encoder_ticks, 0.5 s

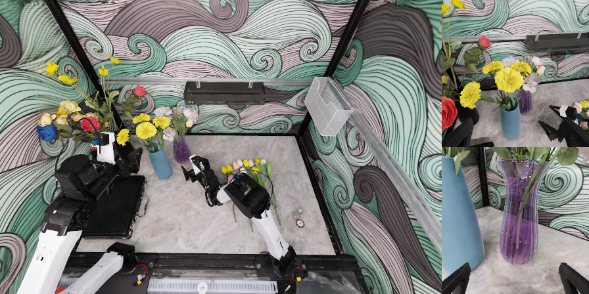R joints 45 131 65 63 7 -1, 434 95 114, 80 61 -3, 61 -79 3, 94. L joints -9 45 65 -31 0 0, 275 259 406, 97 -15 -18, -16 -99 0, 92. Camera -128 -65 886, 66 1 -75, 1 -100 0
2557,3538,2788,2770,2130,2039,94,1942,2561,2793,1697,2045,2045,92

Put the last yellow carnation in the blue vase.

2547,3487,2744,2808,2115,2047,94,1942,2561,2793,1697,2045,2045,92
